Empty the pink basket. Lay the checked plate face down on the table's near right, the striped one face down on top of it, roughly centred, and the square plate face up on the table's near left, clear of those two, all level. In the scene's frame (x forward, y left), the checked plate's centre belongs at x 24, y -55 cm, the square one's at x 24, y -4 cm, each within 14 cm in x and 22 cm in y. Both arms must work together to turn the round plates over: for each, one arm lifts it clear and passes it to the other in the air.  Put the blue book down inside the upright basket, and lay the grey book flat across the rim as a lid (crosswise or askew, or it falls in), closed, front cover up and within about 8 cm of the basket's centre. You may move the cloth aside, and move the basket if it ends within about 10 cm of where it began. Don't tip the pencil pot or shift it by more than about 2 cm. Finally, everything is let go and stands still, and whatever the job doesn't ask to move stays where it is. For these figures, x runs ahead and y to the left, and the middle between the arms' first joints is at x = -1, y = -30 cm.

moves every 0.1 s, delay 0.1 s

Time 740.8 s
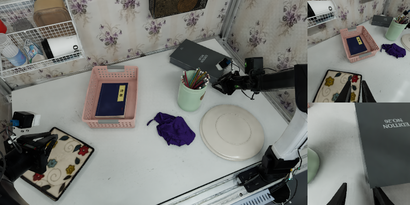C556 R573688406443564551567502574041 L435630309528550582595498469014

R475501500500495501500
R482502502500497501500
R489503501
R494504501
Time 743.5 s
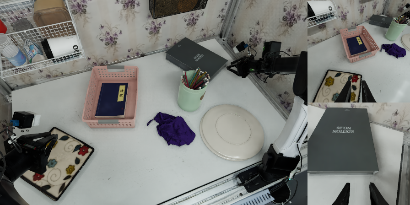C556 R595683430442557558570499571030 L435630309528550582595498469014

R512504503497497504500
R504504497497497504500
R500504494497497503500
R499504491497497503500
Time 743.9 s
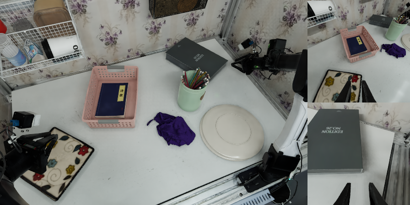C556 R600683434442556559571499571029 L435630309528550582595498469014

R499504492497497502500
R499504492497498502500
R499504492497498502500
R499503493497498502500
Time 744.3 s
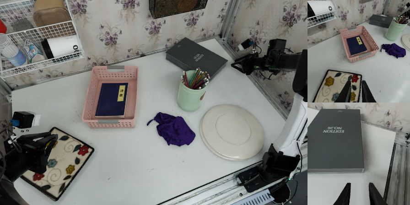C556 R600683433441556558570500571029 L435630309528550582595498469014

R499503495498499502500
R499502497
hold
R501501499
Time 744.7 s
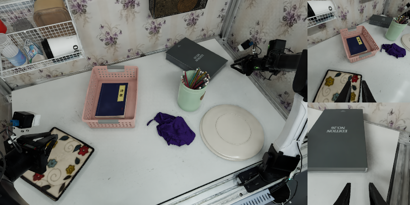C556 R599683432439556556569502573029 L435630309528550582595498469014

R500502499
R500502499
R500502499
R500502499
R500502499
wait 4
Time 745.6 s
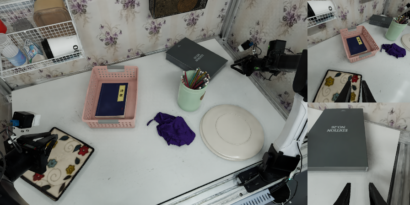C556 R599683431439556556569503573029 L435630309528550582595498469014

hold
R499506508
R498512515
R497516521
R497511526
R494500526503500498500
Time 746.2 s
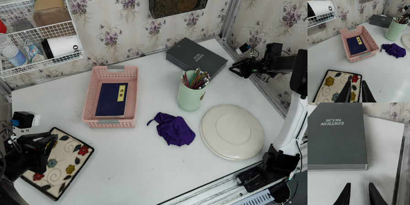C556 R599690433438557554569506572029 L435630309528550582595498469014

R490492524504500498500
R488490521504500498500
R488493518503501498500
R492495515
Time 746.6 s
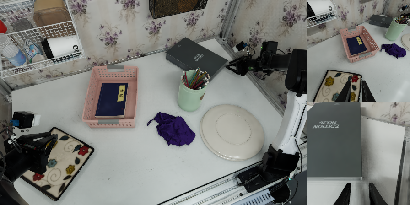C556 R596691438438556554568505573029 L435630309528550582595498469014

R496495512
R499493510
R501492510502501499500
R500492510503501499500
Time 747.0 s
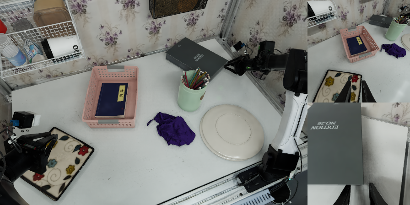C556 R595692439438557554568505573029 L435630309528550582595498469014

R500493508
R499497503
R498499502
R498498502
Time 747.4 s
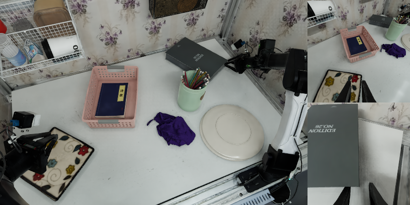C556 R595690441439556556569503572029 L435630309528550582595498469014

R499499501
hold
hold
hold
R500500500500500500471
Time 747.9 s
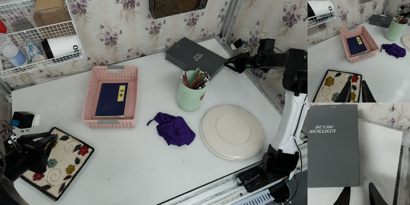C556 R595690442439556556569503572029 L435630309528550582595498469014

R500500500500500500471
R500500499499500500490
hold
hold
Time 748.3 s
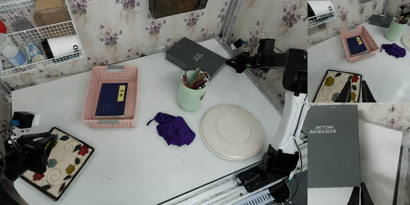C556 R595690442439556556569502572002 L435630309528550582595498469014

hold
R501488500506499494498
R502476502512499489498
R503465502518499483498
R505453502523499479498
R505447501527498475498
R505445500530498473498
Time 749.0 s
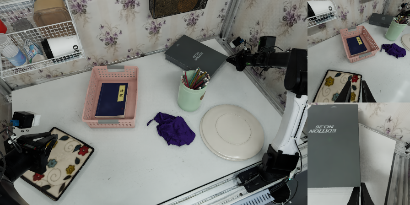C556 R594683442444556562567486573002 L435630309528550582595498469015

R503446497532499471498
R502446495534499470498
R501449492535500469498
R501452490535501469498
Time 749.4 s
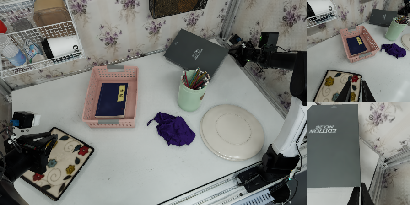C556 R591670440453548574557453568002 L435630309528550582595498469015

R500458488536502469498
R500462487536503468498
R501467485536504469498
R501471485537505468498
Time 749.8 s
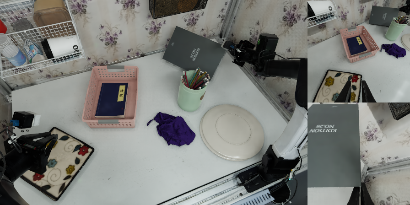C556 R585660434457534584540424551002 L435630309528550582595498469015

R504478485535506470498
R506484486533507471498
R509490487528509475498
R510494487524509477498
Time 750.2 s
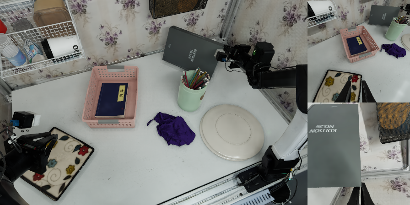C556 R580654429459515590520405524002 L435630309528550582595498469015

R512497490519509482498
R512498493515509486498
R512498497510508490498
R511498498507507493498
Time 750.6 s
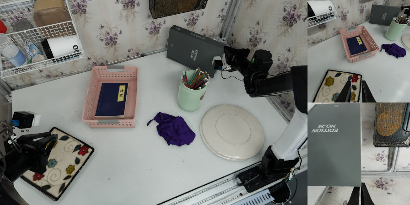C556 R580654426462505592506400508002 L435630309528550582595498469015

R512498498504507495498
R511500498503506496498
R511500498503506497498
R511500498502506497498
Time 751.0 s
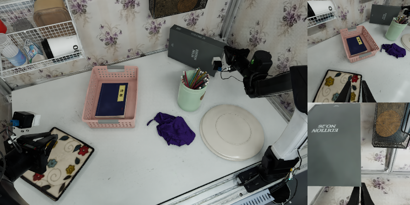C556 R580653426463503593503400505002 L435630309528550582595498469015

R509500498502505498498
R507500499501504499498
R505499499
R503499500
